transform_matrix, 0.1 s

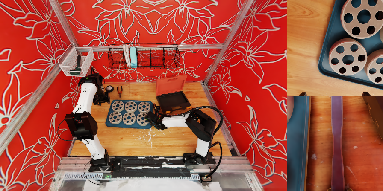R 295 -67 14, 60 -7 -80, -12 -99 0, 17. L 357 315 192, 11 -1 -99, 18 -98 3, 59. Camera -143 45 865, 64 -2 -77, -5 -100 -2
right matrix: 0.793 -0.124 0.596 0.295 -0.100 -0.992 -0.074 -0.067 0.601 -0.001 -0.799 0.014; gripper: 0.017
left matrix: 0.978 0.175 0.110 0.357 0.177 -0.984 -0.007 0.315 0.107 0.026 -0.994 0.192; gripper: 0.059

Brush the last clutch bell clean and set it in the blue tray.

right matrix: 0.801 -0.123 0.586 0.295 -0.099 -0.992 -0.073 -0.066 0.591 0.000 -0.807 0.014; gripper: 0.027
left matrix: 0.978 0.175 0.110 0.357 0.177 -0.984 -0.005 0.315 0.107 0.024 -0.994 0.192; gripper: 0.060
